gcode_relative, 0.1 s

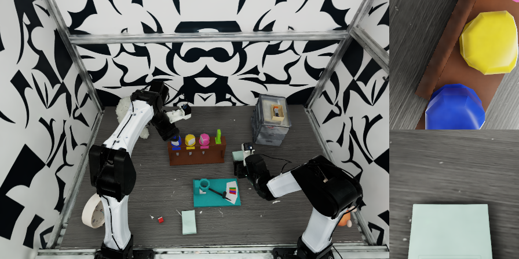R 383 -152 32, 81 13 -57, 15 -99 -1, 69. L 422 150 186, 16 -31 -94, -89 -47 0, 59. Camera -124 68 889, 63 -1 -78, -1 -100 0

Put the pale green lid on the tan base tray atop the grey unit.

T1 G91 G1 X0.0 Y0.0 Z0.0 A0.0 B0.0 C0.0 S70.5
T2 G91 G1 X0.0 Y0.0 Z0.0 A0.0 B0.0 C0.0 S59.9
